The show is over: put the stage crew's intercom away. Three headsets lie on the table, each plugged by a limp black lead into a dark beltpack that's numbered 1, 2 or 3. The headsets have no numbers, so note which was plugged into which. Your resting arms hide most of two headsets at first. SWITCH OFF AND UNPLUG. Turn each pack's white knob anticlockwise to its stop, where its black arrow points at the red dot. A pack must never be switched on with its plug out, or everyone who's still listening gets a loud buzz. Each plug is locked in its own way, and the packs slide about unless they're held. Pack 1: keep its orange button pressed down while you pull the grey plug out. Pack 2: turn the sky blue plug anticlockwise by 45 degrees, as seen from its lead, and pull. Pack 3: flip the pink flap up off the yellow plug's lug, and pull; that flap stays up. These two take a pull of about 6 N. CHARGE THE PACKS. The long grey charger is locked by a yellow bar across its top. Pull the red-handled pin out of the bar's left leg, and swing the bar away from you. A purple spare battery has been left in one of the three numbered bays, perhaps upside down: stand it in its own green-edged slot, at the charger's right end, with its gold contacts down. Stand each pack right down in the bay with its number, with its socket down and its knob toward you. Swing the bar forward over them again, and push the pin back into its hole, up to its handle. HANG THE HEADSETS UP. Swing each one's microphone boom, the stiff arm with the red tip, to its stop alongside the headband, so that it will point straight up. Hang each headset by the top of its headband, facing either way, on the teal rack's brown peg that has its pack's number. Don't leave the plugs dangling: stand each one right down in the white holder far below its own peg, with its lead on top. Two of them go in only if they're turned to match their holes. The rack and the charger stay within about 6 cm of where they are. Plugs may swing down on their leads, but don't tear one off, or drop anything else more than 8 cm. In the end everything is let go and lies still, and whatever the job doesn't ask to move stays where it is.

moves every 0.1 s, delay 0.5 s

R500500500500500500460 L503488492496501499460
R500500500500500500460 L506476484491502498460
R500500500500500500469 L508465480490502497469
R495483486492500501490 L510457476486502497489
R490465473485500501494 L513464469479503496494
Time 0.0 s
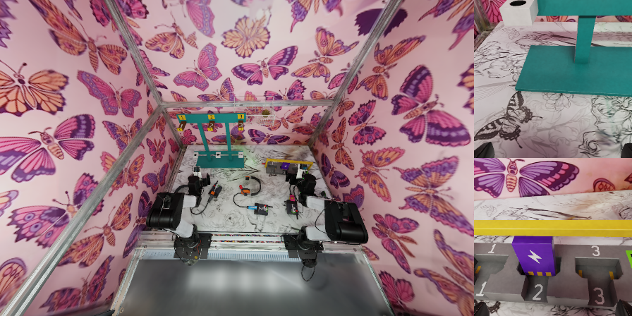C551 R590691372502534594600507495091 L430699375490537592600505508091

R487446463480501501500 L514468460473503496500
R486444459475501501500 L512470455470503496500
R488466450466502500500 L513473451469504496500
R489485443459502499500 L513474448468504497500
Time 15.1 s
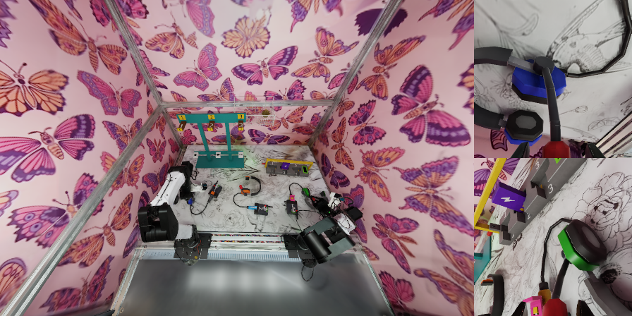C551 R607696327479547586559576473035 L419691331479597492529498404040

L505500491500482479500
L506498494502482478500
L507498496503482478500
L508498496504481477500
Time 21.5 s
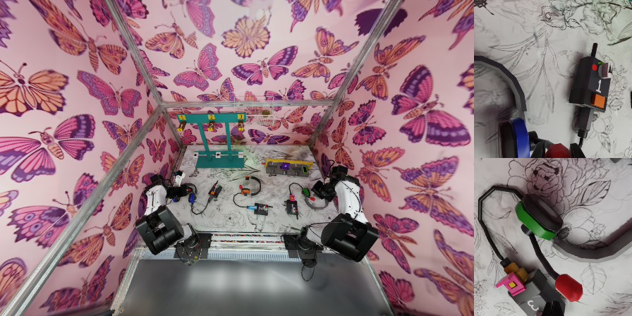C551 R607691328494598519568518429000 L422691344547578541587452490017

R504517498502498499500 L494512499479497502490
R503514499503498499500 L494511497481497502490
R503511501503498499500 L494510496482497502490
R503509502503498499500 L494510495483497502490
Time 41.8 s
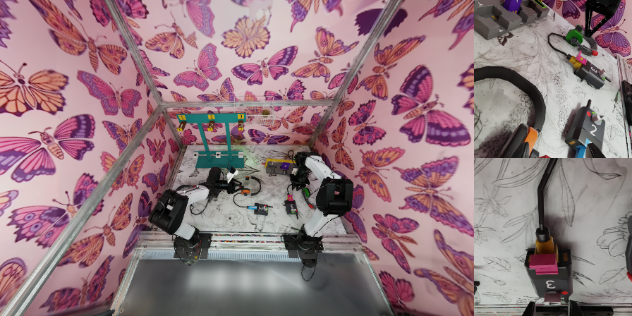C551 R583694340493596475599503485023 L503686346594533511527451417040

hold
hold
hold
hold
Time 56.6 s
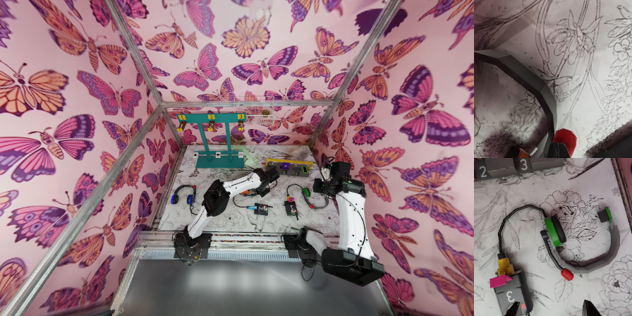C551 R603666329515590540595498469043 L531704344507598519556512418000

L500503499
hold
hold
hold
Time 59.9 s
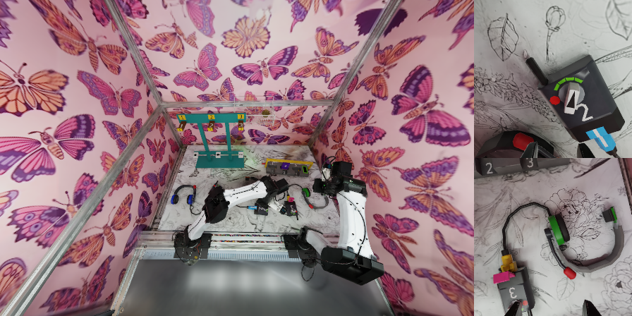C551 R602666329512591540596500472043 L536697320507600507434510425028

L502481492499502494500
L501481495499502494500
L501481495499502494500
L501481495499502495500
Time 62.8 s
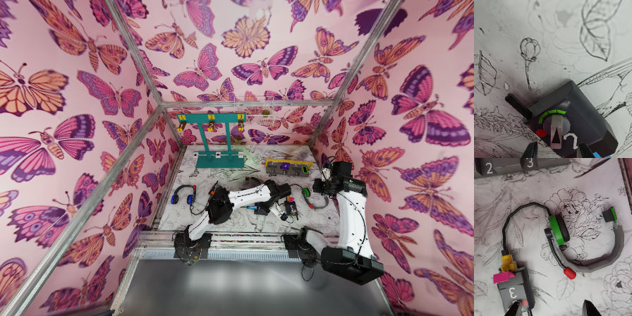C551 R602666329512591540596500472043 L539703316504600501426504433028

L496515502
L496514502
L495511501
L496508502
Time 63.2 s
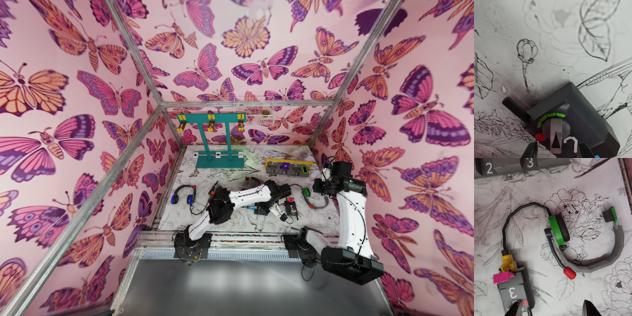C551 R602666329512591540596500472043 L539704316503600501425503434028

L495506502
L495506502
L495506501
L495505501
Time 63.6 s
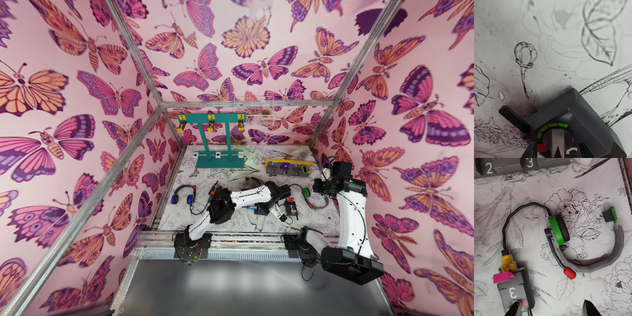C551 R602666329512591540596500472043 L539707316503600501424503435028

L497503502
L498502502
L499501502
hold
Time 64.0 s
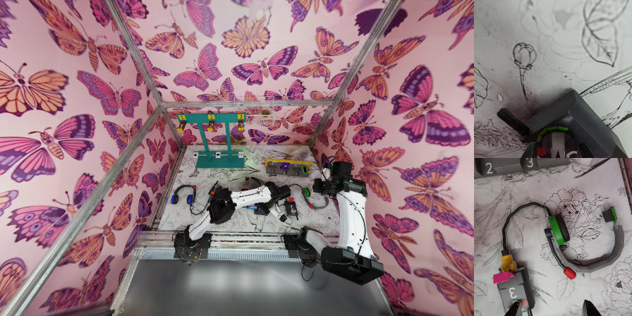C551 R602666329512591540596500472043 L539707316503600501424503435028

hold
hold
L500499500500500500477
L500499500500500500477
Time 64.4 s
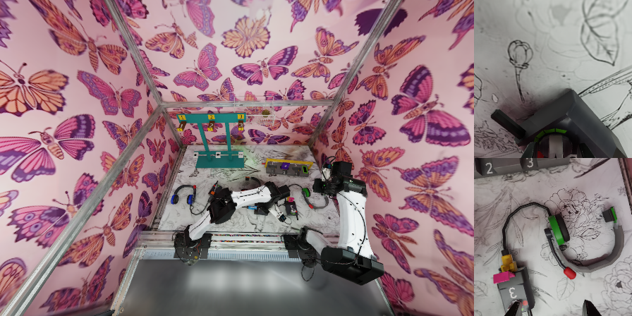C551 R602666329512591540596500472043 L538708316502600501424502434028

L500499500500500500489
hold
hold
hold
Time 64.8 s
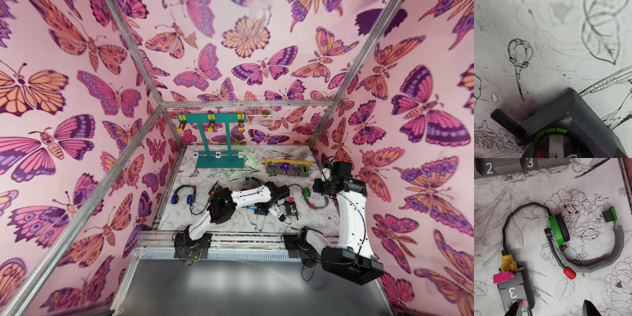C551 R602666329512591540596500472043 L538708316502600501424502434017

L500499500499479500500
L500499500498457500500
L500500500498439500500
L500500500497429500500
L499499500497424500500
L499500500497422500500
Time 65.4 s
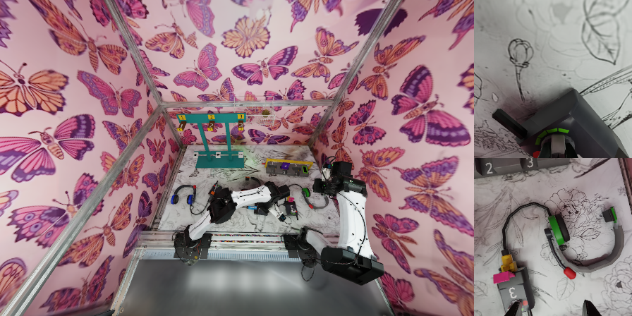C551 R602666329512591540596500472043 L538708316502600501426502433009

L499500499497421500500
L499500499497420499500
L499500499497420499500
L499500499497420499500
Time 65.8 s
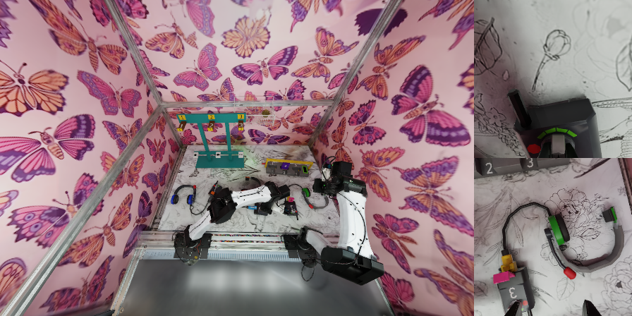C551 R602666329512591540596500472043 L538708317502600501476501403009

L499500499497425499500
L499500499497431500500
L499500499498438500500
L500500499498444499500
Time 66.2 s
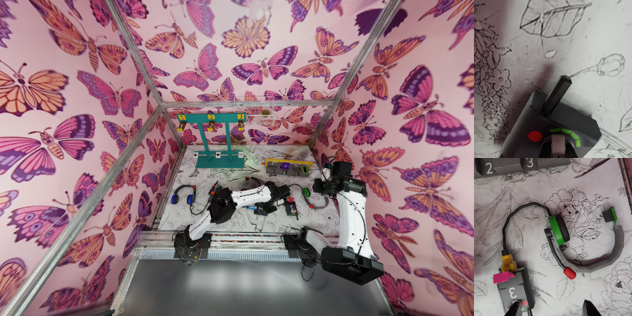C551 R602666329512591540596500472043 L537708317502600501548500412009

L500499500499461499500
L500498500499475499500
L500498499499486500500
L501498497500492500500
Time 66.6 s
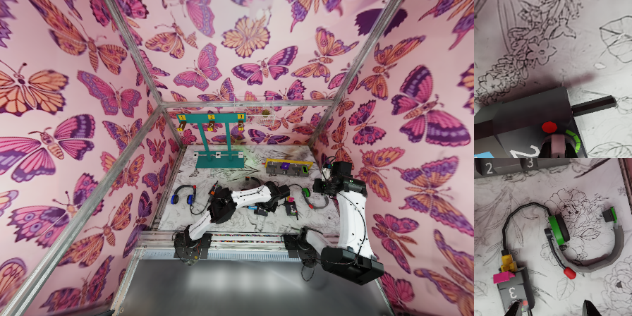C551 R602666329512591540596500472043 L537708317501600501594499467009

L501498497500495500500
L501498497500497500500
L501498498
L500498498
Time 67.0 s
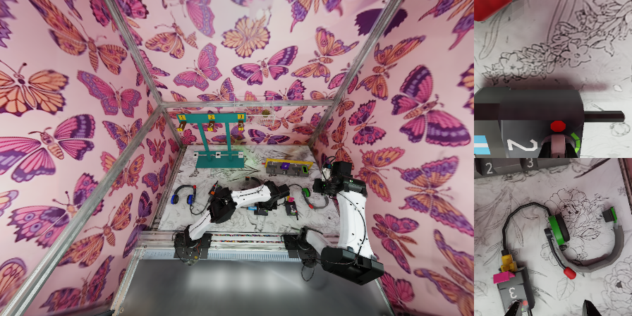C551 R602666329512591540596500472043 L536708317501600501600499490009

hold
hold
hold
hold
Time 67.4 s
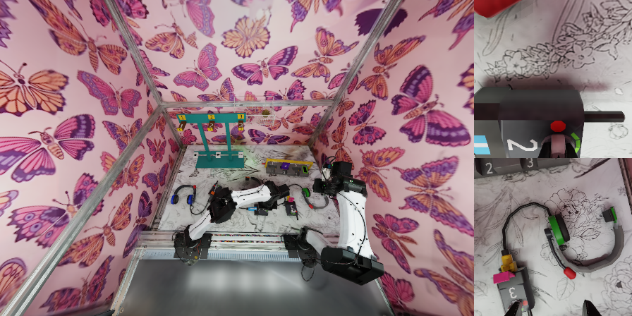C551 R602666329512591540596500472043 L536708317501600501600499494009

hold
L500499500500500500515
L500499500500500500515
L500499500500500499511
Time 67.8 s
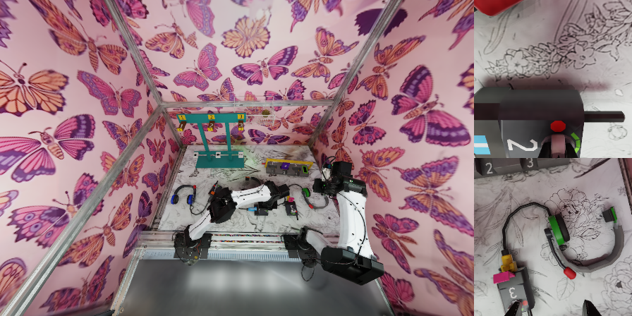C551 R602666329512591540596500472043 L536708317501600501600499495009

L501499501
L502499501
L502499502
L496477504501502499500
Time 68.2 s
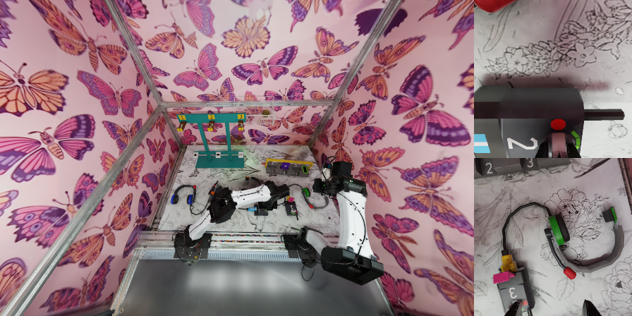C551 R602666329512591540596500472043 L536708317501600500600499496022

L489456506501503499500
L476456512501505499500
L464463516501507499500
L453477520501508501500
L462490515500507502500
L466496514500508502500
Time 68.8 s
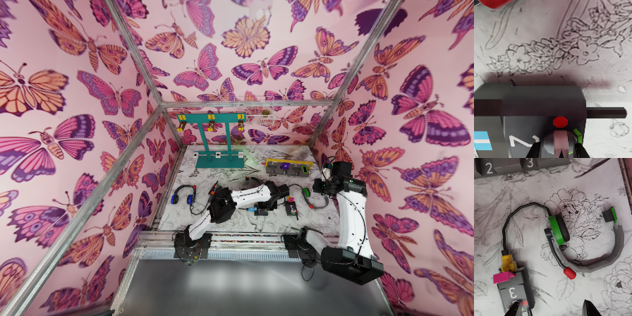C551 R602666329512591540596500472043 L536706317500600500600500495023

L466497515501509501500
L460495518501510500500
L469491518502507498500
L471491519503507497500
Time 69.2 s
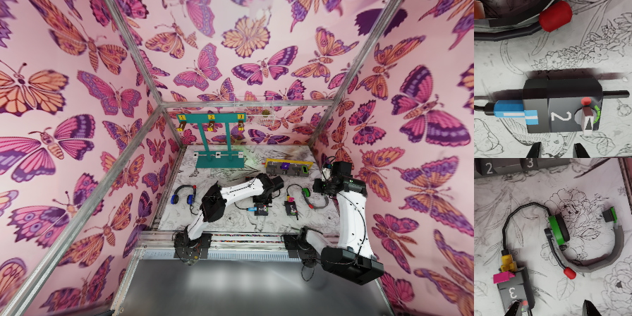C551 R602666329512591540596500472043 L525697323502600500600498491023

L470493518503508498500
L462495519502508499500
L470494518502507499500
L469494519503507499500
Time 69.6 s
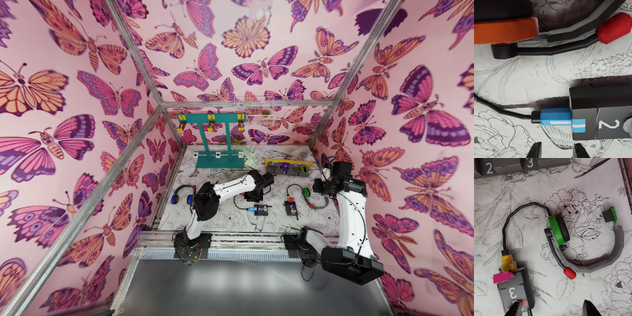C551 R602666329512591540596500472043 L513696328499600499599500485023

L468495518503507499500
L461495519502507499500
L468494517502505499500
L468494517503506499500
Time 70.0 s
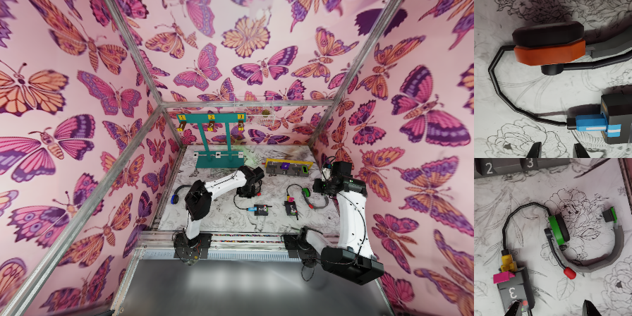C551 R602666329512591540596500472043 L503696333500600498598500482023

L467495516502506500500
L461496518502506500500
L468495516502505500500
L467495514502505500500
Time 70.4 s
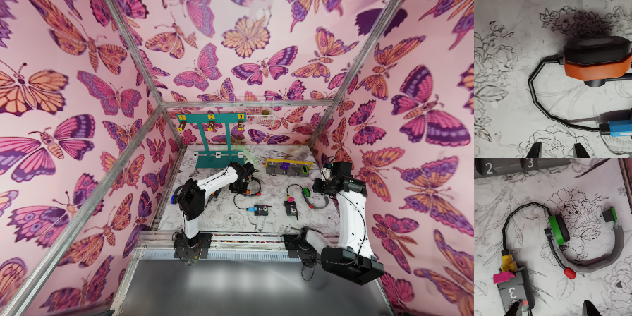C551 R602666329512591540596500472043 L493695339500600499598500479023

L466495515502506500500
L461496516502505501500
L466496514502504501500
L471496510501505501500
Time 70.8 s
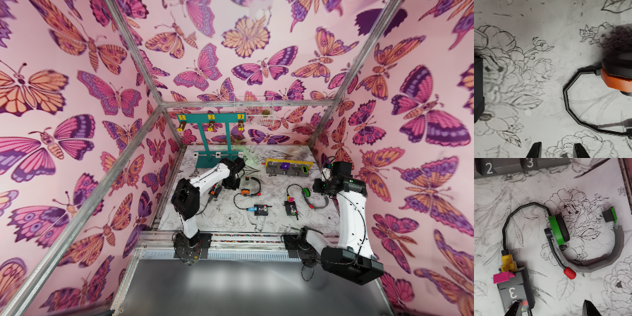C551 R602666329512591540596500472043 L481694345501600499597499477023

L475496508501505501500
L476496507501505501500
L478495507501503501500
L482495505501503501500
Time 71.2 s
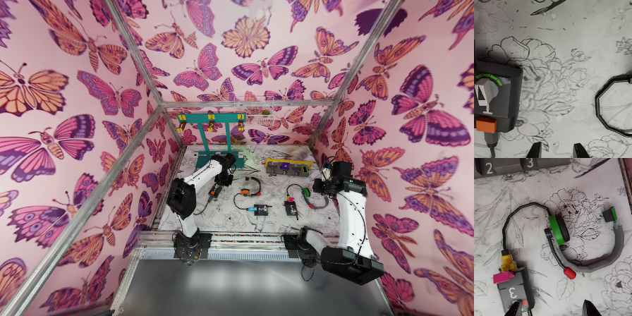C551 R602666329512591540596500472043 L472693350501600500597499477023

L485495504501503501500
L487495504502503501500
L487495505502503501500
L488495505
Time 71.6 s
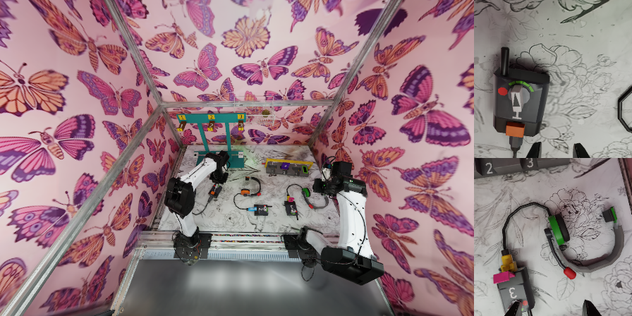C551 R602666329512591540596500472043 L466693353501600499597499474023

L487494506
L489494505
L492494504
L495494503
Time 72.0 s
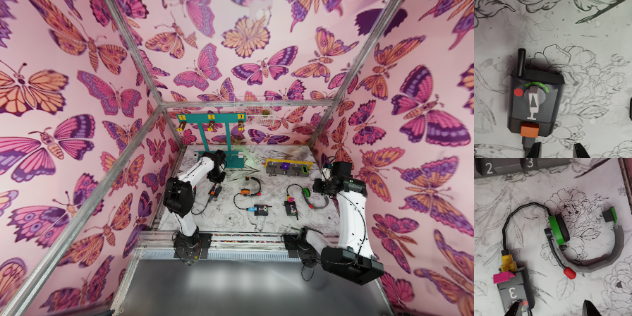C551 R602666329512591540596500472043 L463693354501600499596499473023

L496494503
L496494503
L496495503
L497495503
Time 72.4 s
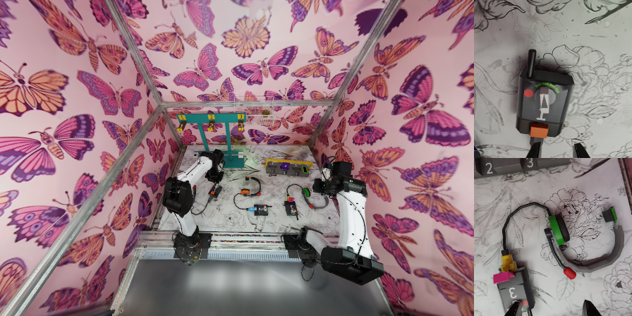C551 R602666329512591540596500472043 L461693355501600499596499472023

L499496501
L500498501
hold
hold
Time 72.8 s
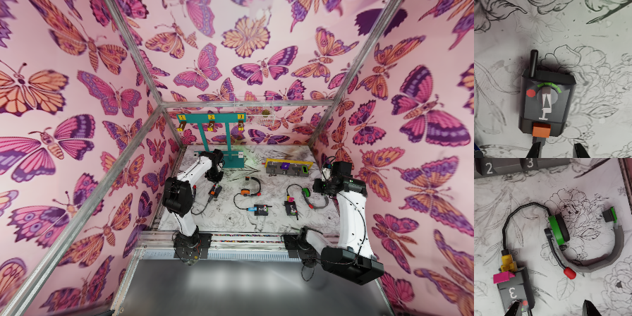C551 R602666329512591540596500472043 L460693355500600499596499471023

hold
L499514500500499500500
L498524500
L496531499499498500500
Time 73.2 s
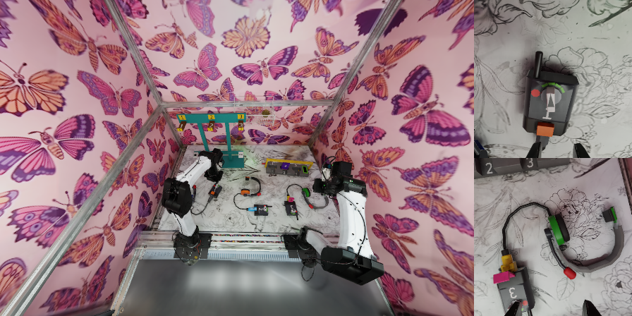C551 R602666329512591540596500472043 L460692356500600501596500471023

L496531501
L498525504501497500500
L500523504
L501522503
L500522501
L500522500
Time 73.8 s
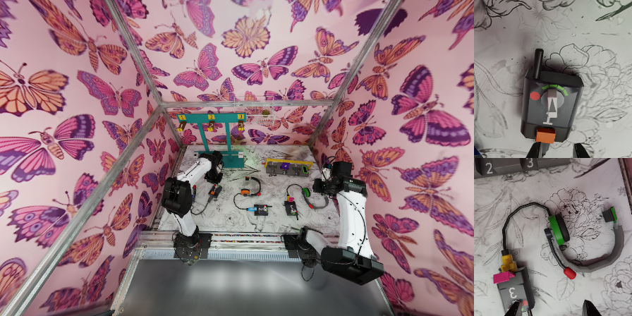C551 R602666329512591540596500472043 L458697355500600499596500472023

L499523499
L499523499
L499524498497499500500
L499521498497499500500
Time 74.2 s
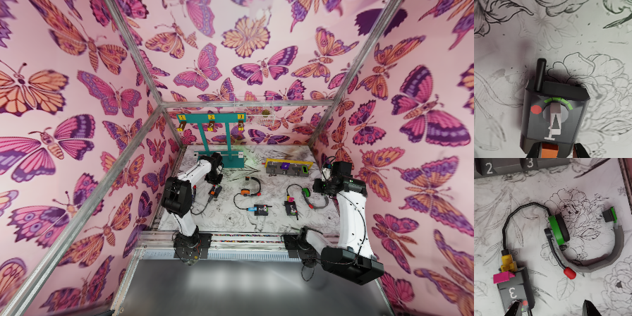C551 R602666329512591540596500472043 L458701356500600502596500472023

L499519498497499501500
L500516497497499501500
L500516497496499501500
L499516496496499501500
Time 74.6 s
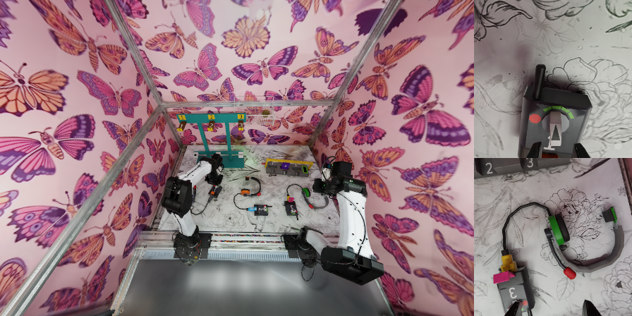C551 R602666329512591540596500472043 L458703356501600503596500472023

L499516496496499501500
L500513496497499501500
L500507497
L501502500
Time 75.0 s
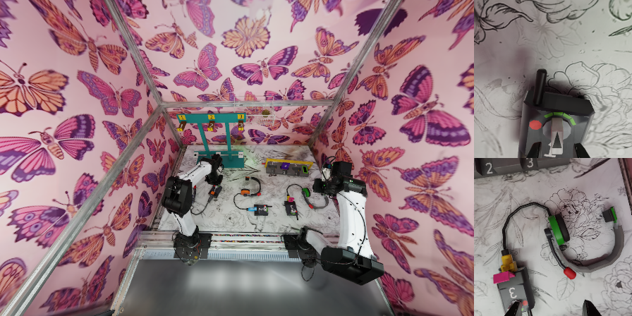C551 R602666329512591540596500472043 L458704357501600503596500473023

hold
hold
hold
hold
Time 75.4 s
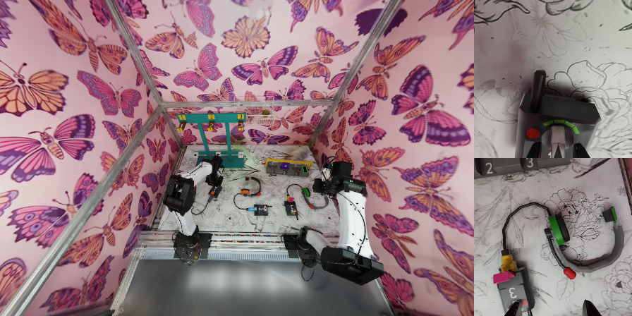C551 R602666329512591540596500472043 L458708355500600500596500473023

L500500500499500500483
L499500500499500500483
L500499500500500500492
hold
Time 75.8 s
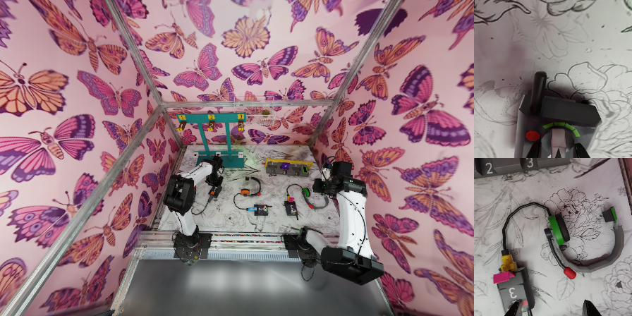C551 R602666329512591540596500472043 L458708356500600501597500474023

hold
hold
L500499501500481499500
L500499501500462499500
